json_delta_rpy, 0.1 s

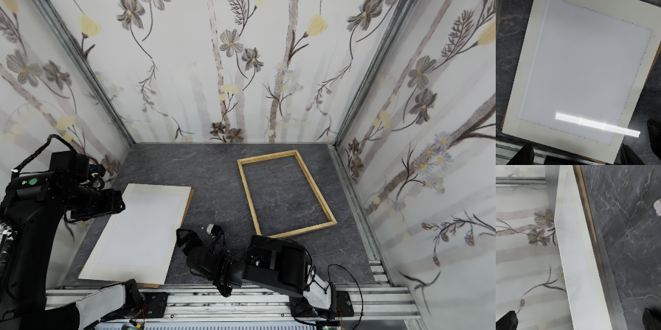R 200 168 52, 66 69 -31, -21 -23 -95, 93. L 228 359 239, 29 7 -95, 22 -98 0, 65. Camera -60 -60 803, 64 -1 -77, -1 -100 1

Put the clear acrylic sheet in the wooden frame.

{"right": {"position": {"x": 0.0, "y": 0.4, "z": -0.7}}, "left": {"grip": 0.68}}
